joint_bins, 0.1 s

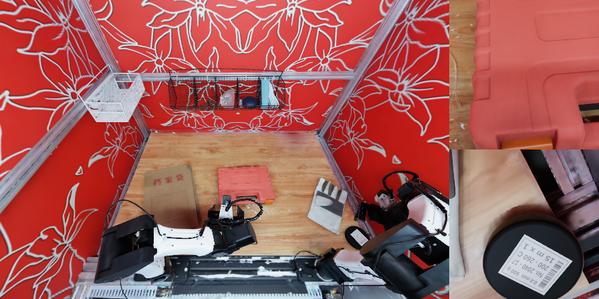R joints -54 79 61 -69 0 -26, 133 -493 113, 3 -3 -100, -47 -88 1, 96. L joints -74 88 39 -15 -57 -58, 209 62 86, 87 -1 -49, -2 -100 -2, 97. Camera -59 63 787, 65 1 -76, 0 -100 -1

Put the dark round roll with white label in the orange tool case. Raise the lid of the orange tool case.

126 129 129 128 128 127 255 128 128 128 128 128 128 255
